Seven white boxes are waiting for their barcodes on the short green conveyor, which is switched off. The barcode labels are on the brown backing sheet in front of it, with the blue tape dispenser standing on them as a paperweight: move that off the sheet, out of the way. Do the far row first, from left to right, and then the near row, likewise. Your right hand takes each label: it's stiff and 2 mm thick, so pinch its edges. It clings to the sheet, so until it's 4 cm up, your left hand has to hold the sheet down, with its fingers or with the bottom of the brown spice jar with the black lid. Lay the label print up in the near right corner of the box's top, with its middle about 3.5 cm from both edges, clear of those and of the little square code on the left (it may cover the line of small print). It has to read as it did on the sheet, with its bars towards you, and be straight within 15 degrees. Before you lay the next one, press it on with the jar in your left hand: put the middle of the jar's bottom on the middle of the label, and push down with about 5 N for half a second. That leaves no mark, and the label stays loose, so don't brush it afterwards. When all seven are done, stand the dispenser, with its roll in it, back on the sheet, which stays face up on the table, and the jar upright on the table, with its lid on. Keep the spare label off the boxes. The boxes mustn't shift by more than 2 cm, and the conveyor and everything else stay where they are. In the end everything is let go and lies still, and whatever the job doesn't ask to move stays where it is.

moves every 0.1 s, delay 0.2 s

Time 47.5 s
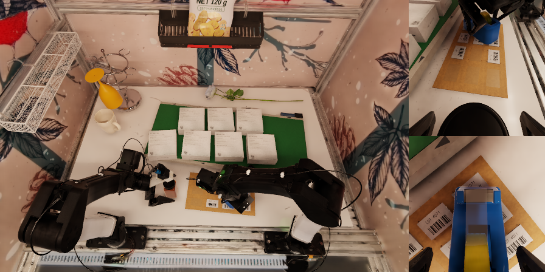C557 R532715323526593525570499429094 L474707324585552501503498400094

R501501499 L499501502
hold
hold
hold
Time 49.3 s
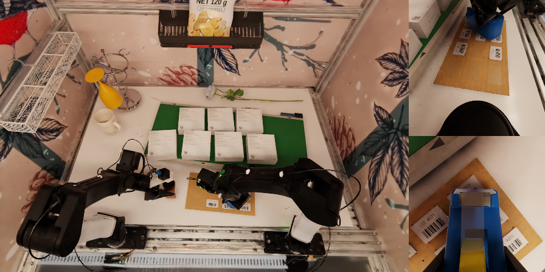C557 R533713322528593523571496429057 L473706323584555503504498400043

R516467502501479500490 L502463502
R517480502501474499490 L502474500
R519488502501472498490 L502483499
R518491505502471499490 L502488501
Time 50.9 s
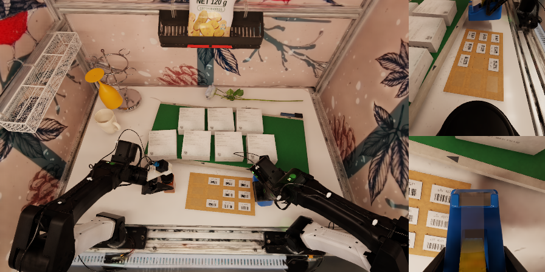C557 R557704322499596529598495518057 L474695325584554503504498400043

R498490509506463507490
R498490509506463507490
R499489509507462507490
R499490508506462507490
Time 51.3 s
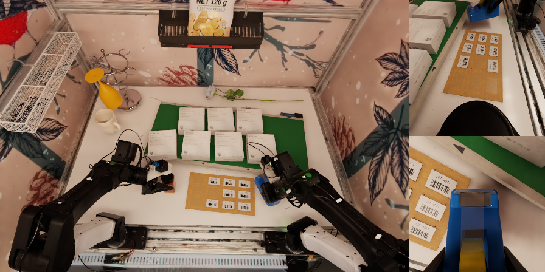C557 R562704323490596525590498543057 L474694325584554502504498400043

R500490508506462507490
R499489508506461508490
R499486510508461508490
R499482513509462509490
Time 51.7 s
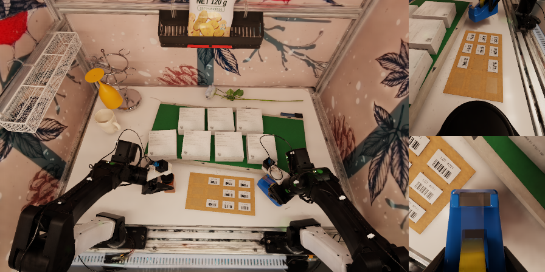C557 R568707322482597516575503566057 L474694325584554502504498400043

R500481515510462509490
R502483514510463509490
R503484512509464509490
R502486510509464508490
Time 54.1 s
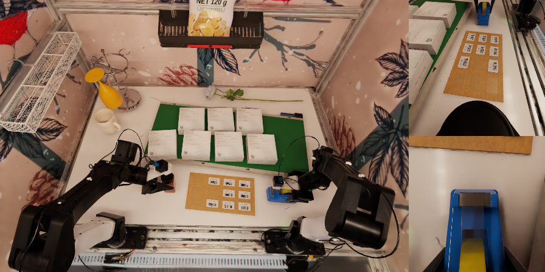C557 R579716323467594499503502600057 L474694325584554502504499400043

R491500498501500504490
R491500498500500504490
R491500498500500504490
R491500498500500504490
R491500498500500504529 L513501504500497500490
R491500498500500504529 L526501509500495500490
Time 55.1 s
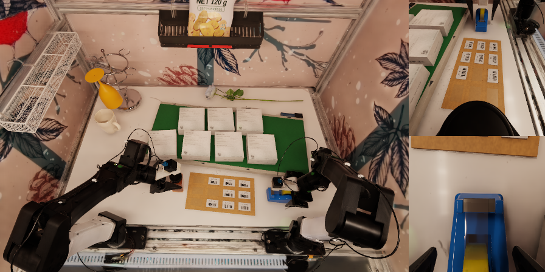C557 R578716321466594498502503600085 L485693325585553501502500400043

R496465503502501503500 L521508525501484500490
R495458500500501503500 L520510524502485500490
R495449500500500503500 L525514522502486500490
R495459499500501503500 L518510517503489500490
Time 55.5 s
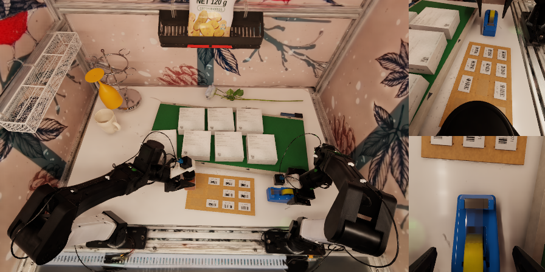C557 R578708323466594499502501600085 L494696329584554507511497401043

R485467497500506505500 L508512517504490499490
R477472496500511506500 L501515516505491498490
R469476502503518507496 L499519512504493499490
R467481508505524508500 L497521508503494500490
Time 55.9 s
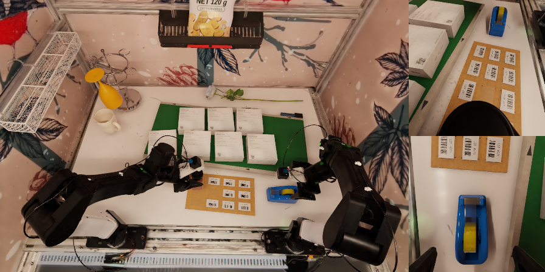C557 R576698324465594501505500600085 L499700331583555511515497401043

R465488510506528509495 L498511508505495499490
R465494512505530510500 L499505509505495498490
R465494516506531510495 L498504508505495498490
R466493520508532510500 L497505507504495499490
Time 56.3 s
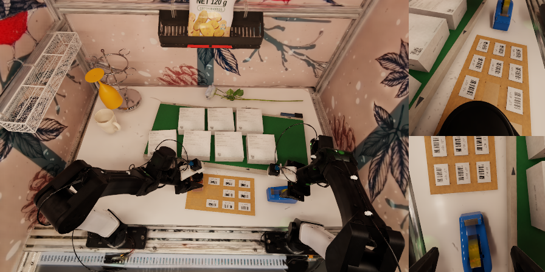C557 R566695324464592512523496597080 L499706331583555511516496401043

R467492522508533510495 L496507505503495500490
R470492524509535509500 L496507505502495500490
R471491527509536508495 L496508505502495500490
R472491528510537508500 L496508505502495501490
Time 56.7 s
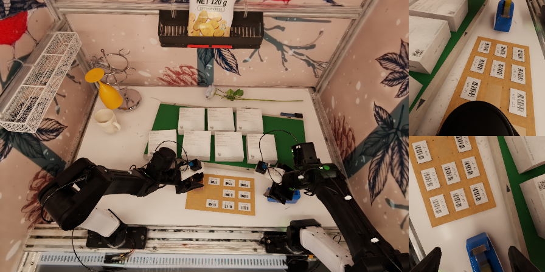C557 R555696325463589524545495589074 L499707332583554512516497401043

R473489530511537509495 L496507504502496501490
R474488531513538510500 L495506504502496501490
R475488531513538510500 L495505504502495501490
R474490530514538511500 L495505503502496501490
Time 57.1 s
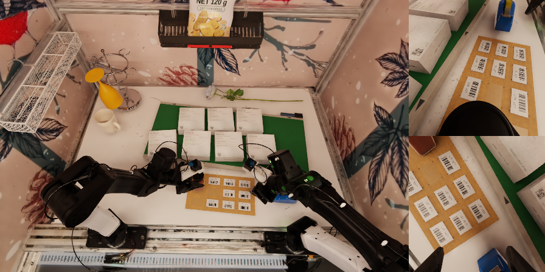C557 R545698327469588537565492575069 L500707332584554512516498401043

R476492530514538512495 L495506503502496501490
R478494528515538512495 L494506503502495501490
R479494528516537513494 L495505503501496502490
R479496526516536514500 L496505503500496502490
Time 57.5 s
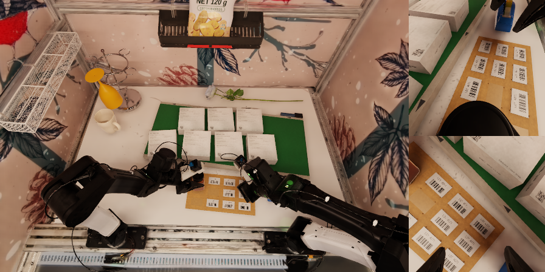C557 R538701330480585549583488554064 L500707332584553514517499401043

R481498524517536514495 L496505502500497502490
R482499523517535515500 L497505501499498502490
R486493521515527514500 L497505499
R486490521515524514500 L498505499
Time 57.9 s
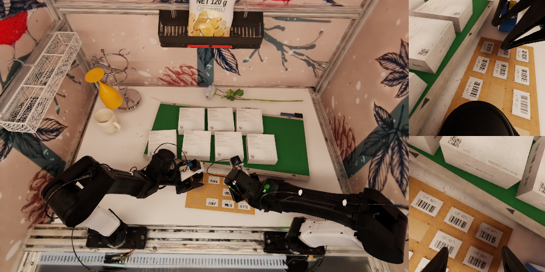C557 R533708332495581559595485529059 L499707333584552516519500402043

R485488519514521514500 L498505498
R484491517513519513500 L498505498
R485492515512517512500 L498505499
R487489515511513511500 L497505499
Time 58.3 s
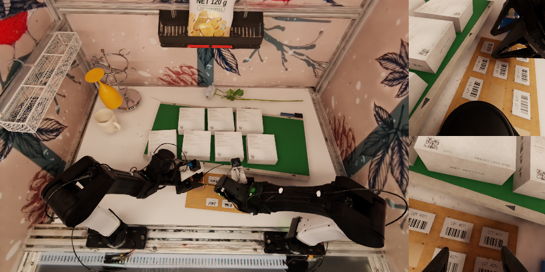C557 R532711334503576564599488510059 L499707333584552516519500402043

R487488514511512510495 L497505499
R488489513510511509495 L498505498
R487491512510511508500 L498504498
R488493512509510508500 L498504498
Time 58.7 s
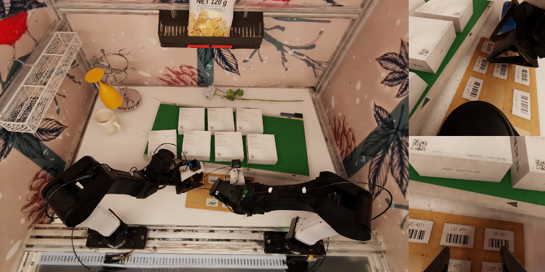C557 R532713334507574567600491500054 L499707333584552516519500402043

R489491512509509508500 L498504498
R490488511508507507500 L498504499
R489486511508505507500 L498504498
R489485511508504506500 L498504499
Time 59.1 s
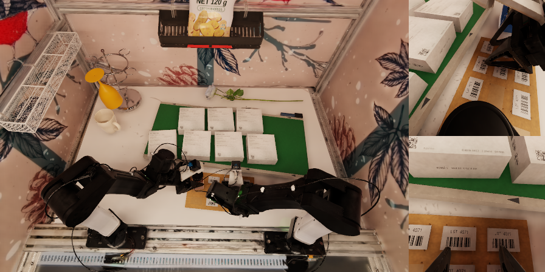C557 R531715335510573568600493494054 L499707333584552516519500402043

R491487510507503505500 L498504498
R491487510507503504500 L498504499
R492489508506502504500 L498504498
R494492506504501502500 L498505498
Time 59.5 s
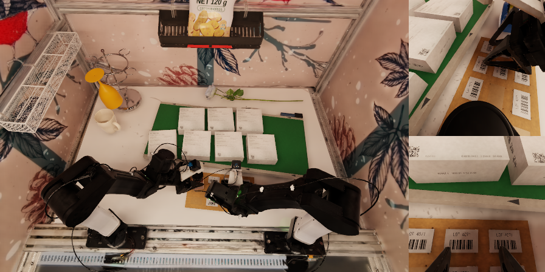C557 R530713336509571570600496491054 L499707333584552516519500402043

R498497503 L498505498
L498504499
L498504499
L498504498
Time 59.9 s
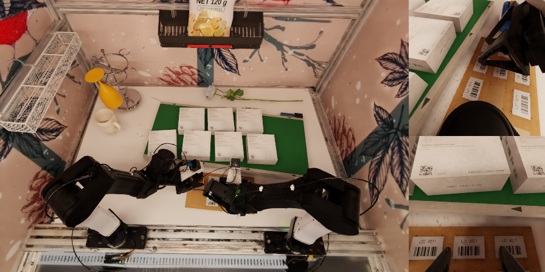C557 R528711338509568572599498490054 L499707333584552516519500402043

L498504498
R497506501 L498504498
R494511503 L498504498
R495511503 L498504498
R496510502 L498504498
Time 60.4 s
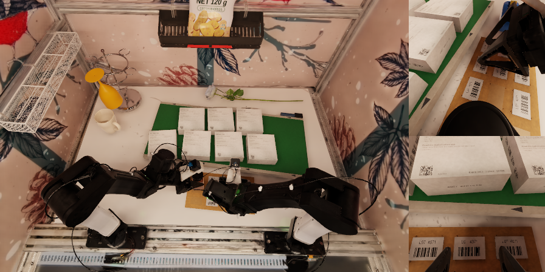C557 R528713338509569572599497490054 L499707333584552516519500402043

R497508502 L498504498
R498507501 L498504498
R500509500 L498504498
R502509500 L498504499
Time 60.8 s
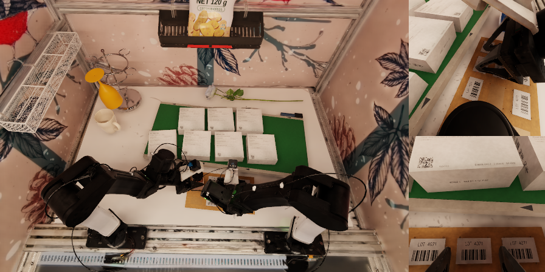C557 R526715338509568573599498490054 L499707333584552517519500402043

R503509499 L498504499
R504510499 L498504498
R506510498 L498504498
R507511498 L498504498
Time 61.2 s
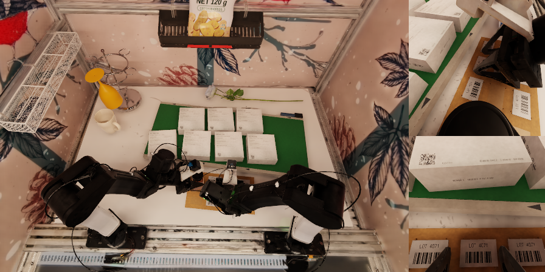C557 R525717339508568573599500490054 L499707333584552517519500402043

R507511497 L498504498
R507509497 L498504498
R507507497 L498504498
R507506497 L498504498
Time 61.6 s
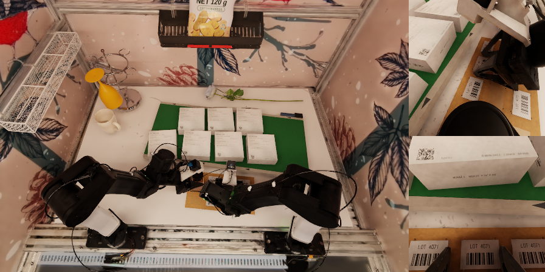C557 R525718339508568573599500490054 L499707333584552517519500402043

R508506497 L498504498
R508506497 L498504498
R507505498 L498504498
R503503499 L498504498
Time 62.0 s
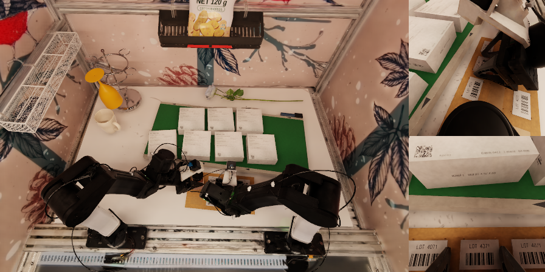C557 R526719339508568573599499490054 L499707333584552517519500402043

L498504498
L498504498
R501502499 L498504498
R500503499 L498504498
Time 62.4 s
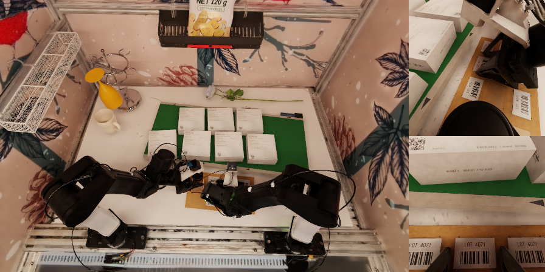C557 R526719338508568573600498490054 L499707333584552517519500402043

R500503499 L498504498
R501503499 L498504498
R501503499 L498504498
R501503499 L498504498
R501502499 L498504498
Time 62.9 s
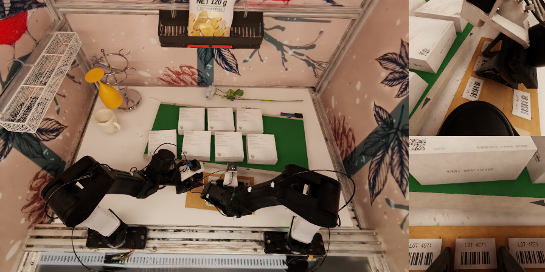C557 R526719338508568573600499490054 L499707333584552517519500402043

R501502499 L498504498
R501502498 L498504498
R501502498 L498504498
R501502498 L498504498
R501502499 L498504498
R501502499499500500482 L498504498
R501502499499500500482 L498504498
R501502498499500499490 L498504498
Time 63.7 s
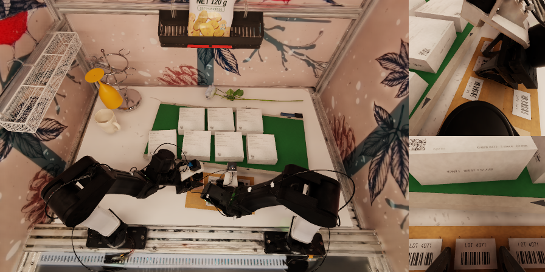C557 R526719339508568573600499490046 L499707333584552517519500402043

R502502498499500499493 L498504498
R502502498499500499493 L498504498
R502502499499500500493 L498504498
R502494502 L498504498
R502486505 L498504498
R502471505 L498504498
R503456504 L499504498
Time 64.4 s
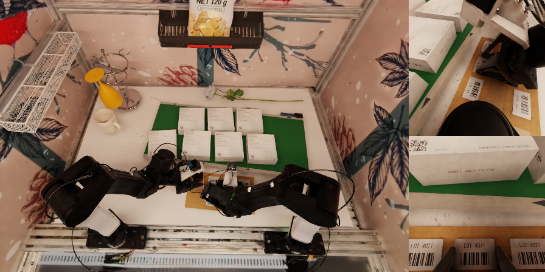C557 R526719339507568573600499491044 L499707333584552517519500402043

R498457505 L498504498
R496451506504500503490 L499503498
R499451506503501502490 L499503498
R500450506503501502490 L499503498
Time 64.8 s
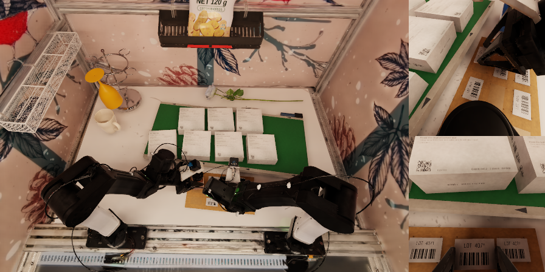C557 R528711338509570571600496492044 L499707333584552517519500402043

R500448510504501503490 L499503499
R502452511504501503490 L499503499
R503464509503501502490 L504489504503501498490
R500473507503501503490 L509479508506501495490
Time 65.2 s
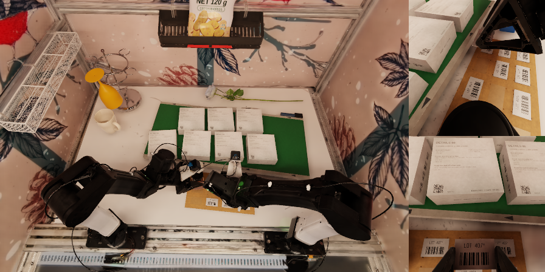C557 R529700339509570570600495492044 L499707333584552517519500402043

R497480506504501504490 L511472511508501493490
R495482506504501505490 L510465510508501493490
R493481507505501506490 L510459510509501493490
R493480507505501506490 L511454509509501492490
